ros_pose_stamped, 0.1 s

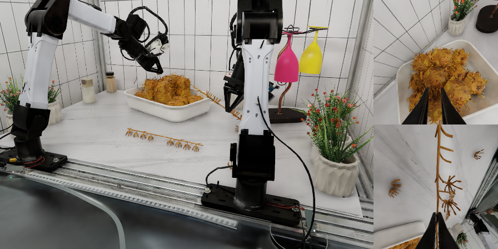R 314 -190 111, -30 25 -92, -93 17 34, 3. L 514 140 172, 62 -40 -68, -68 -71 -20, 19. Camera -503 -342 385, 87 31 -37, 34 -94 -1
right_pose: {position: {x: 0.3135, y: -0.1900, z: 0.1108}, orientation: {x: 0.616, y: -0.763, z: -0.193, w: 0.039}}
right_gripper: {position: 0.0033}
left_pose: {position: {x: 0.5142, y: 0.1400, z: 0.1725}, orientation: {x: 0.834, y: -0.379, z: 0.398, w: 0.062}}
left_gripper: {position: 0.0186}

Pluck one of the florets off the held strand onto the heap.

right_pose: {position: {x: 0.3135, y: -0.1900, z: 0.1108}, orientation: {x: 0.616, y: -0.763, z: -0.192, w: 0.039}}
right_gripper: {position: 0.0000}
left_pose: {position: {x: 0.5327, y: 0.1580, z: 0.1823}, orientation: {x: 0.835, y: -0.361, z: 0.411, w: 0.051}}
left_gripper: {position: 0.0000}
